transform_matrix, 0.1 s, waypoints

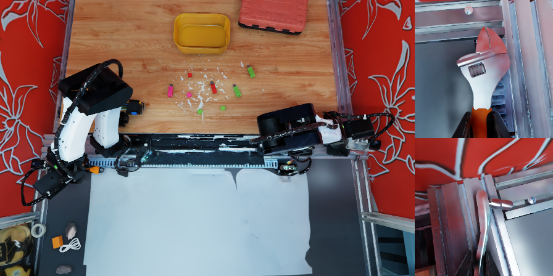R -3 -521 11, -15 -59 -80, -97 25 0, 14. L -85 471 23, 6 49 -87, 100 -10 1, 26. Camera -131 -15 843, 19 0 -98, 1 -100 0
right matrix: -0.197 -0.969 -0.150 -0.003 -0.771 0.247 -0.586 -0.521 0.605 0.000 -0.796 0.011; gripper: 0.014
left matrix: 0.080 0.995 0.057 -0.085 0.867 -0.098 0.488 0.471 0.491 0.011 -0.871 0.023; gripper: 0.026

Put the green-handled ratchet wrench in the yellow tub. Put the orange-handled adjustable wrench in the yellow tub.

right matrix: -0.199 -0.968 -0.156 -0.009 -0.770 0.253 -0.587 -0.498 0.607 0.004 -0.795 0.028; gripper: 0.000
left matrix: 0.080 0.995 0.057 -0.071 0.867 -0.098 0.488 0.456 0.491 0.011 -0.871 0.047; gripper: 0.000
